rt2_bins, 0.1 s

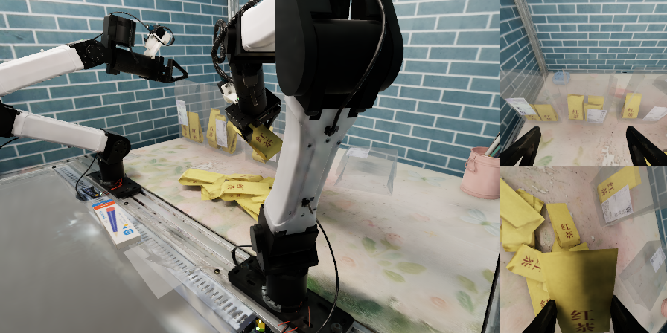R 199 -64 190, 51 31 -81, 86 -26 44, 53. L 235 301 292, 96 1 -27, 1 -100 0, 88. Camera -292 -502 377, 67 63 -39, 68 -73 0

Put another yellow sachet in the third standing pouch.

0 136 133 136 138 121 120 148 128 128 128 128 128 128 11
